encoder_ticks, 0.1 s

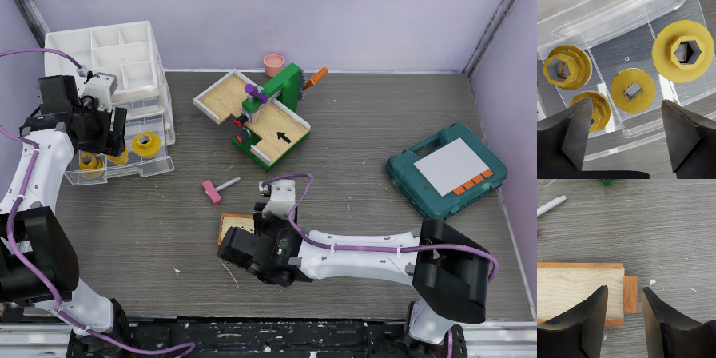R joints 71 96 61 -33 58 63, 227 -20 116, 86 -7 -50, -7 -100 2, 32. L joints 10 93 75 -35 11 19, 403 351 160, 62 -10 -78, -21 -98 -4, 64. Camera -153 4 980, 49 -1 -87, -1 -100 0
2861,3140,2743,1672,2704,2762,32,2159,3101,2896,1655,2176,2268,64

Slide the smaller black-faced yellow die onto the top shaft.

2861,3140,2743,1672,2704,2762,31,2161,3114,2892,1650,2205,2276,64
